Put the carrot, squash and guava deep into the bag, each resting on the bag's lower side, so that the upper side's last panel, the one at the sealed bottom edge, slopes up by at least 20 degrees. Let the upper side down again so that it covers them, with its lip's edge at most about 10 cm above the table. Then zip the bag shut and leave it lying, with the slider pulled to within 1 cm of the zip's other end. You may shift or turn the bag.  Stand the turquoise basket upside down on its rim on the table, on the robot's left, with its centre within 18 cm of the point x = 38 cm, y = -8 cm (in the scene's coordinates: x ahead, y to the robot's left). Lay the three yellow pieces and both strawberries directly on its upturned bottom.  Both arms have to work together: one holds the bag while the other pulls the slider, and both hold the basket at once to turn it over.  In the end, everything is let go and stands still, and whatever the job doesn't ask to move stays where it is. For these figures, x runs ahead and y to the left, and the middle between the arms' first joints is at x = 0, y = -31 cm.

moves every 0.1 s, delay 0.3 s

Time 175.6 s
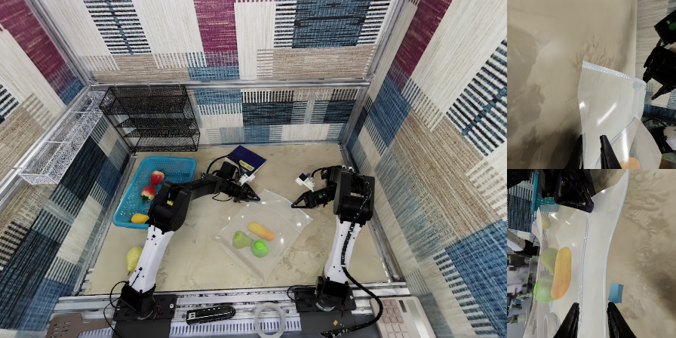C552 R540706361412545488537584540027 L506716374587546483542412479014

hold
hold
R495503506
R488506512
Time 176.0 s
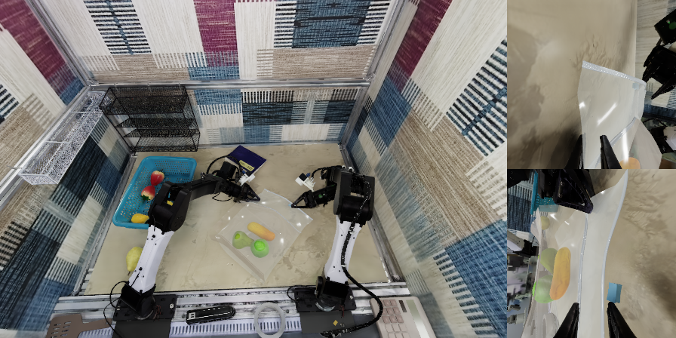C552 R541707362412545488537583541027 L506716374587545483542412479014

R481507519
R477506524
R476505527498502501500
R476505529496504502500
R476505530492506502493
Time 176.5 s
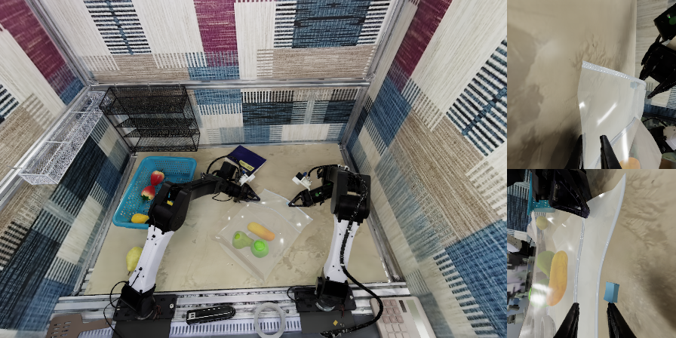C552 R537708364412546486538583541027 L506716374587545483542412479014

R477506530490508501493
R476505530488509501491
R476505530487509500494
R477507529488509500492
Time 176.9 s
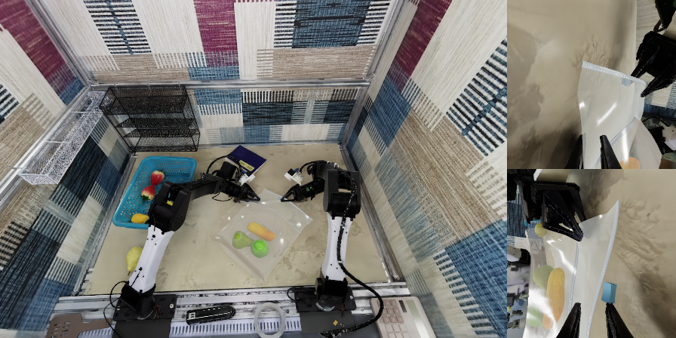C552 R529711373412546485539585535021 L506716374587545483542412479014

R479508527490508500495 L502499498
R485506520493507500500 L502498498
R486506520496504500500 L504498496
R487504517497503500500 L504498496
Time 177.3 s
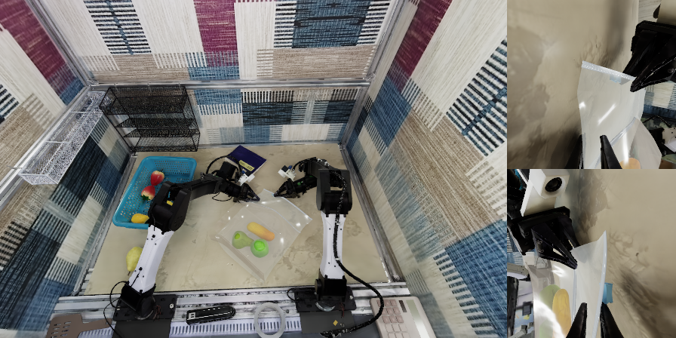C552 R523713379412545485542588521012 L505716374587546484543412480014

R489503516498503500500 L504499497
R491501512499503501500 L503499498
R492501512 L502499498
R492501512 L501500500
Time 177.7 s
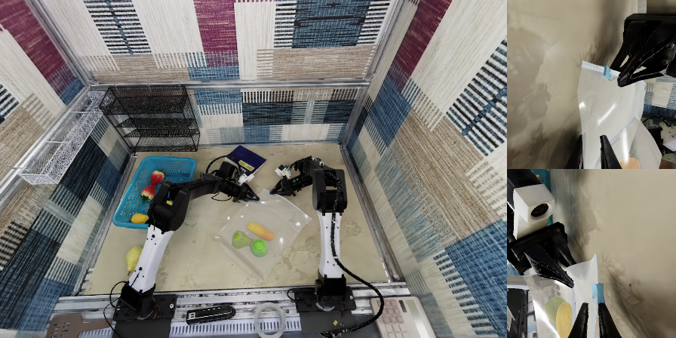C552 R518716384412545486543589512011 L505716374587546483542412479014

R491502513
R491502512
R493501510 L499500502
R496500508 L499500502
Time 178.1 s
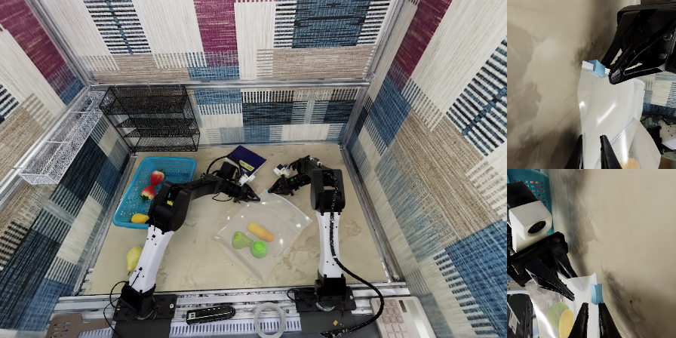C552 R517716385411544486543590509011 L506716373588545482541411479014

R496500508503500500500 L499500502
R497499507504500500500
R497499507504499500500
R497499507504499501500
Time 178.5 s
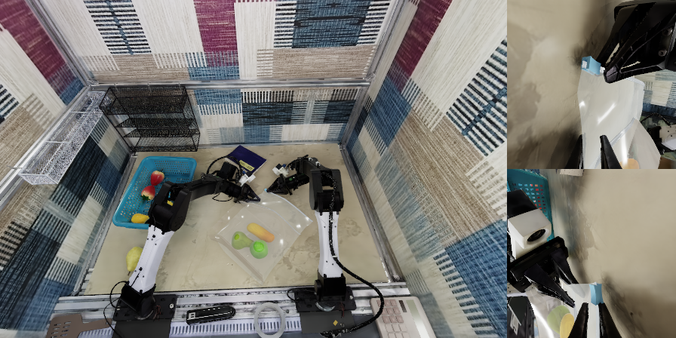C552 R515717386411544486544590508011 L506716373587545482541411479014

R497499506504499500500
R498499504504500500500
R499499503503500500500
R499499503
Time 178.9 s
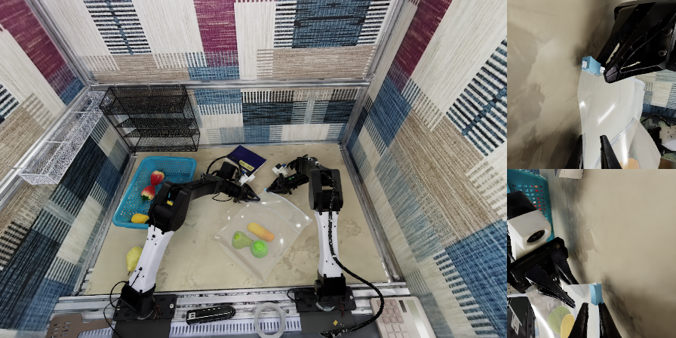C552 R515717387411544486544590508011 L506716374587545483542412480014

R500498502 L501499498
R500498501 L502499498
R500498501 L502499498
L501499498
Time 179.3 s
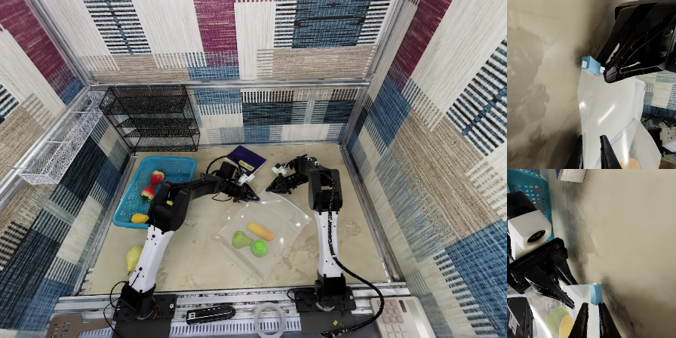C552 R515717387411544486544590509011 L506716374587546483542412480014

R501498501 L502499498
R501498500 L502498498
R501498500 L502498498
R501498500 L501499498
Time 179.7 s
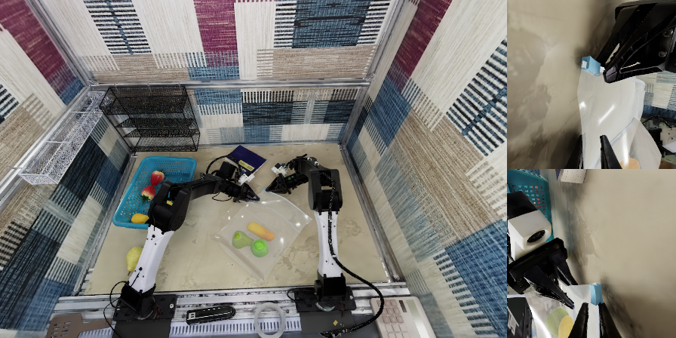C552 R514717388411544487543590510011 L506716374587546484543412480014

R501498500 L502499498
R501496500501500500510 L502498498
R501495500501500500510 L502498498
R501495500500500500506 L501499498
R501495496 L495502505
R508494501497500499500 L489503513500496503500
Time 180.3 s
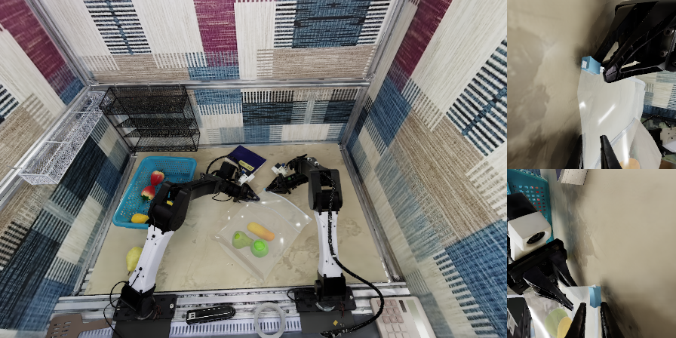C552 R514717389411544488543590513020 L507715372588544481540411479014

R516492507496500499500 L490503512500496503500
R522491512496500499500 L491503512500496503500
R527498511493500499500 L493505509500496503500
R531496500496503499500 L496507504499497503500
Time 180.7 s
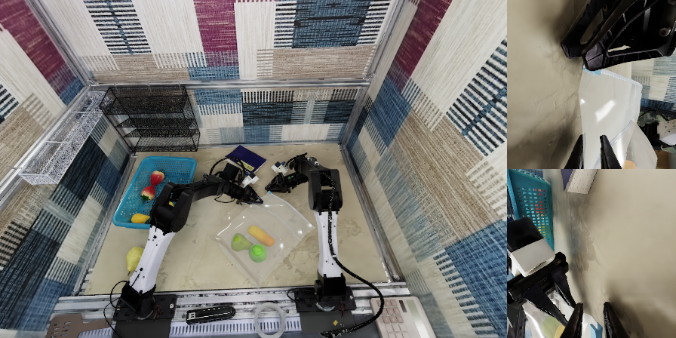C552 R514716390411544489542589515020 L509715370588543479538410478014

R531490490500506498500 L499505501
R530480486505508498500 L500504500
R529461496516510497500 L500503499
R530449507523511496500 L505502500499495500500
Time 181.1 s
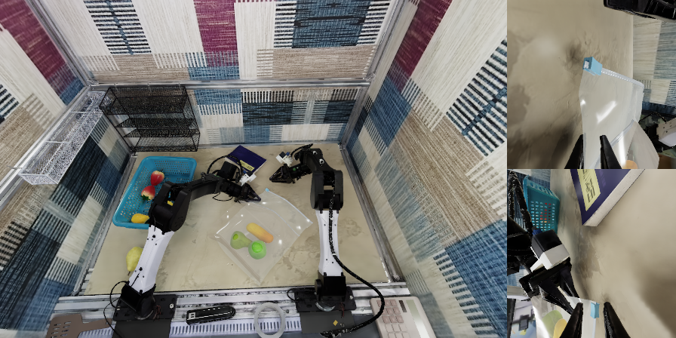C552 R522713396411544494543588519020 L507715373588545481541411478014

R531451510524512496500 L509501500499491500500
R530460510521512497500 L513499501500488500500
R527470508517511497500 L514497503502486501500
R522479506512509498500 L515497503502488501500
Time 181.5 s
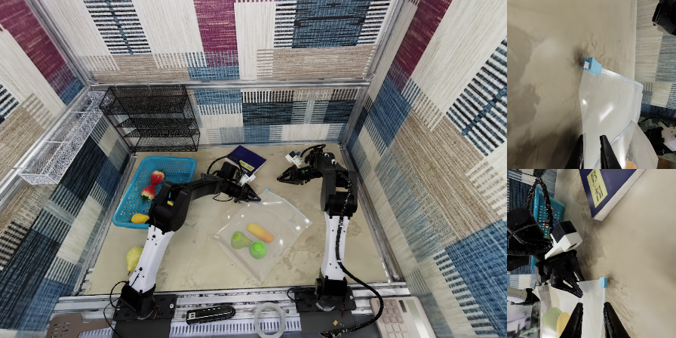C552 R529701395411545509545584530020 L507716373588545483542411481014

R515487505507506498500 L517497503503487502500
R509494503503504499500 L518497504502485502500
R506498501499503499500 L519497504503483502500
R506500498497503499500 L520497504502482502500
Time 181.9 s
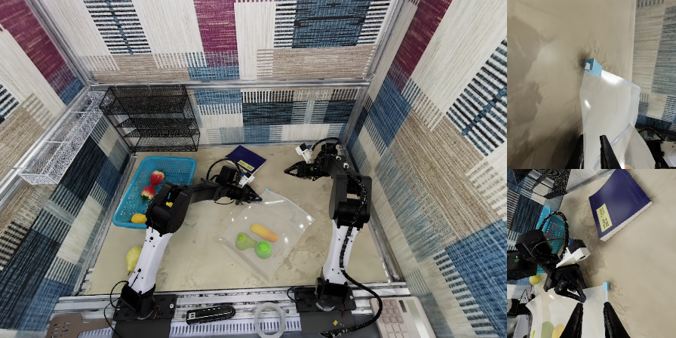C552 R535691397413543526550576542020 L509716374590543492542410487014

R506499498497502499500 L515497504502486502500
R505499497497502499500 L512497504502486502500
R505499497497502499500 L510497504501486502500
R504499497497502499500 L509497504501486502500
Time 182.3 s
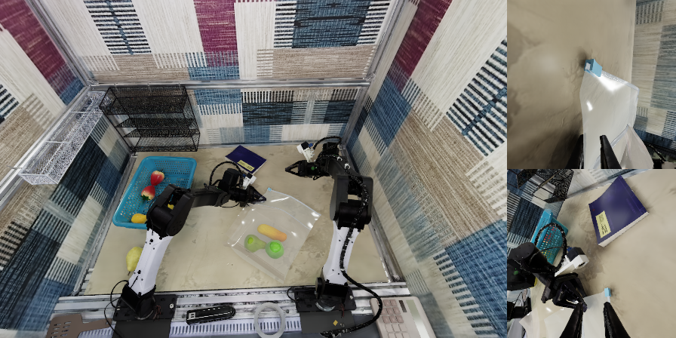C552 R536691398414542528550575544020 L514716374590544503544411491014

R503500498497501499500 L511497503501486502500
R501502498 L511497502501486502500
R500503499 L510497502501486502500
R500502501 L507497501500489501500
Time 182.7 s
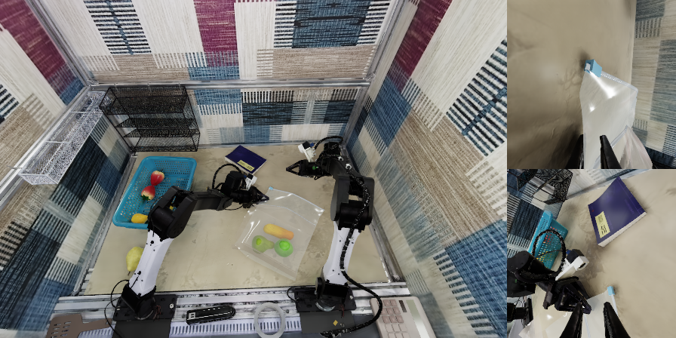C552 R537690398414542529551575542020 L517716375589544512545411495014

R500501502 L504498500500492501500
R500501502 L501498500500495501523
R500500502 L501498499500496502523
R500500502 L501497498500498501514
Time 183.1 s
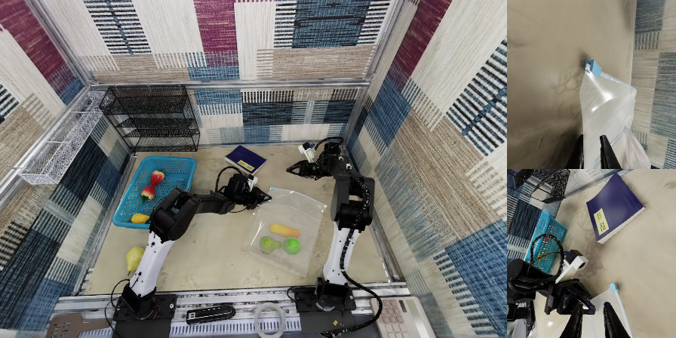C552 R537690397415544528552576540020 L520716376587544521546411499014

R500500502 L498503497497497503500
L498503496497498503500
R500502501 L498503496497498503500
R500503500 L498504496496499502500
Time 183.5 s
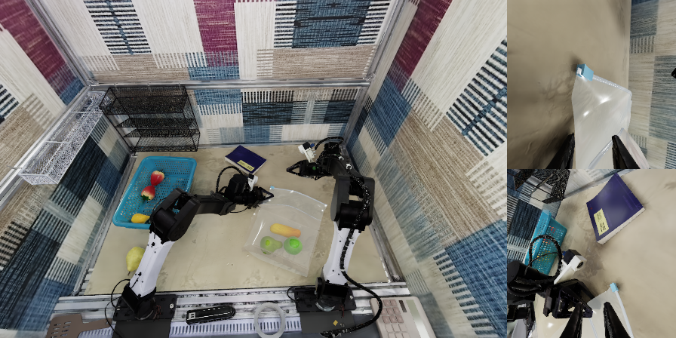C552 R537690397415544529552575540020 L520715377587543524545411497035

R500502500 L498503496496500501500
R500503500 L498503496496501501500
R500503500 L498503497497501501500
R500502500 L498503497
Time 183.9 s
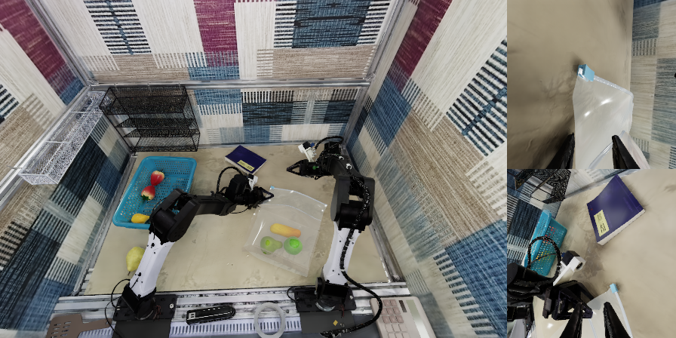C552 R537690397415544529552575541020 L520715377586545526547412498035

R500502500 L499503498
R500502500 L499503498
R500502500 L499503498
R500502500 L500503498
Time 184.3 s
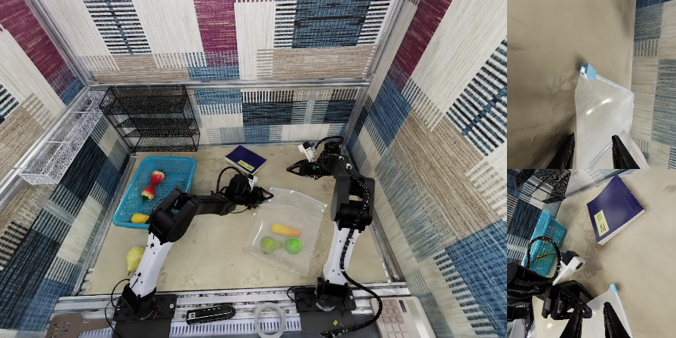C552 R537690397415544529552575541020 L520715376585546526547412500035

R500502500 L500503498
R500502500 L500503497
L500503498
L500502498
L500502499
L500502499
L500502499
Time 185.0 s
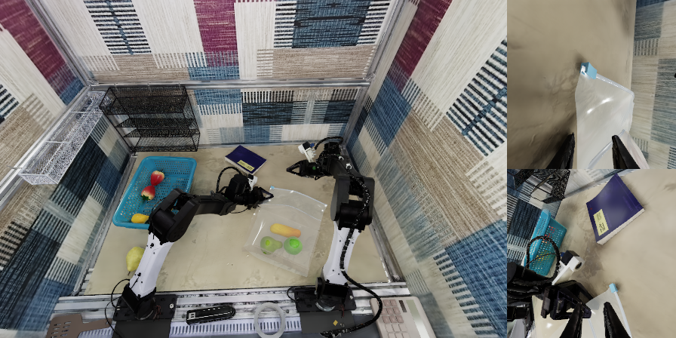C552 R537690397415544528552575541020 L520715376585546525547412500035

L500502499
L491497497500500500506
L483491495500500500506
L476487493500500500509
L474483495501500500506
L474478499503500499508
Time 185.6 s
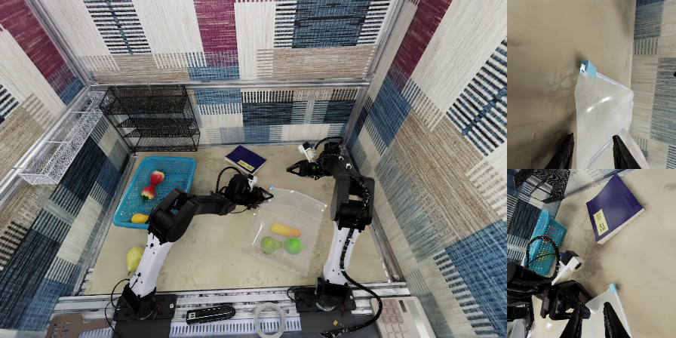C552 R537690397415544528552575541020 L519714374586546524547412501040

L474473501505499498506
L482459504507499498507
L489445507508500497505
L497433510510500495500
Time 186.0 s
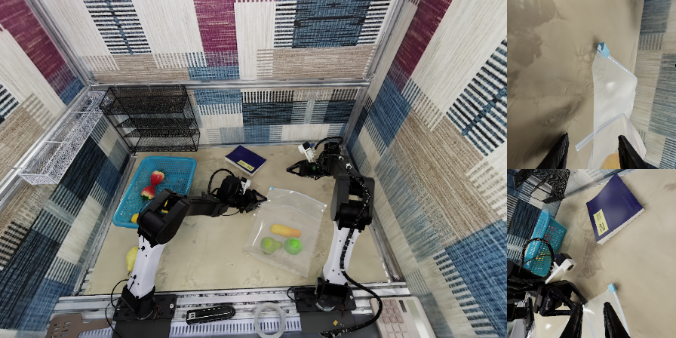C552 R537690397415544528552575541020 L509713370584550521549413506049

L499422512514501497505
L503430515515501496500
L502427517516501499500
L501427519517501501500
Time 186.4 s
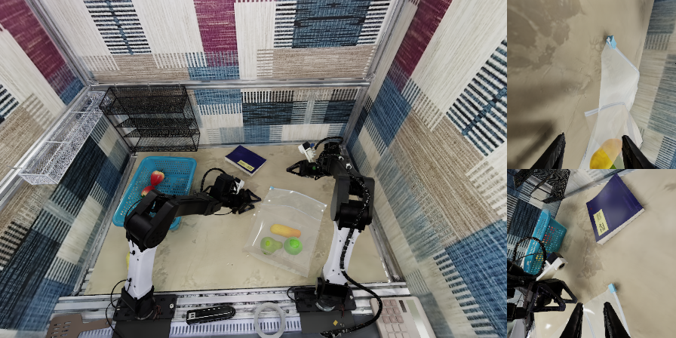C552 R537690397415544528552575541020 L504708367582555518554416512055

L492424518517501504500
L494432519518500502500
L488434518518500503500
L484438517517500505500
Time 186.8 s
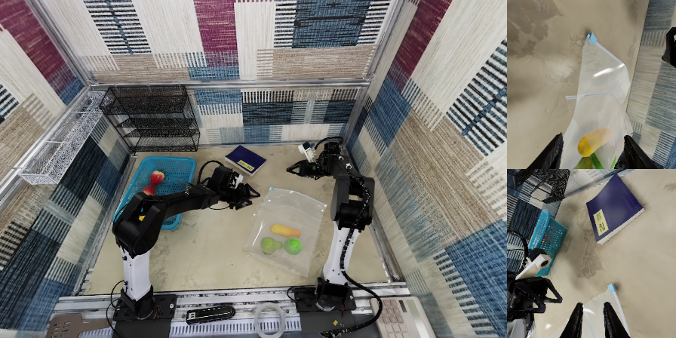C552 R537690397415544528552575541020 L503698366579559517558419510057

R496497499505498499500 L475440518517500507508
R492495497510496498500 L468438519518501508508
R489494496513494497500 L464441518519501508505
R486491493516493496500 L461448517519502509505
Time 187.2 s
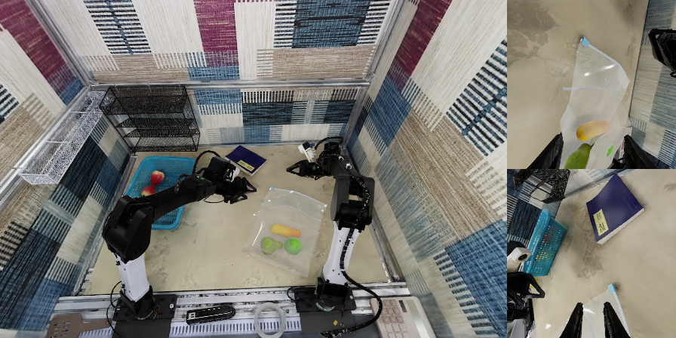C552 R537690397415544529552575541020 L497688366572567517567426507060

R485485494518493496500 L459455515518502510505
R482480493520492495500 L458459515518502510500
R482476494522492495500 L457459517518502510500
R483476495523492495500 L457459518519503510500
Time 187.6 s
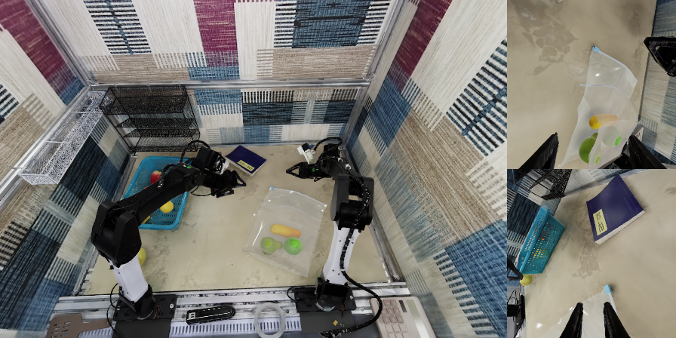C552 R536693396415543529552570549020 L484681367563575519576435504068

R484478494522492495500 L458458518519503510500
R485479494521492495500 L458459518520503511508
R484479494521492495500 L457460518520504511508
R484479493521492495500 L457460518519504512505
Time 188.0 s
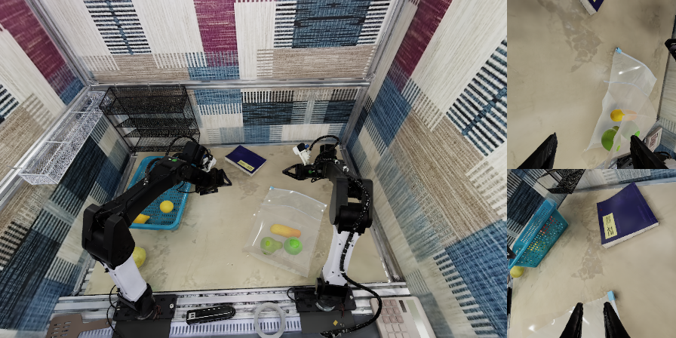C552 R532690395414541530550559563020 L469678367553582519584445502068

R484479493521492495500 L456461519519503512500
R484479493521492495500 L455462519519503513500
R484479493521492495500 L455463518519504513500
R484480492521492495500 L454463518519504513508
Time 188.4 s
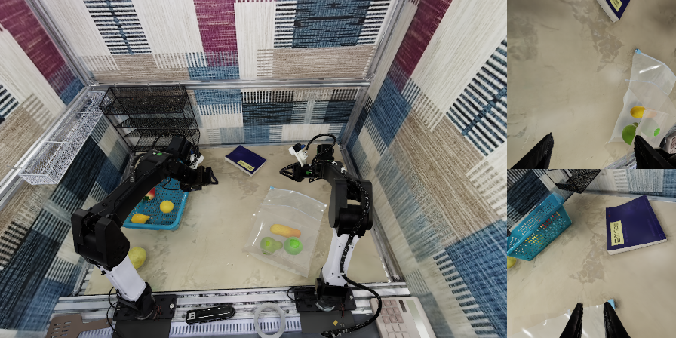C552 R528687394413540530547546575020 L455675367543588521590456498076

R484480492521492495500 L453463519519504514508
R485480492521493495500 L453464519519504514505
R485480493521493495500 L453463519519504515505
R484480493521493495500 L452464519519504515500
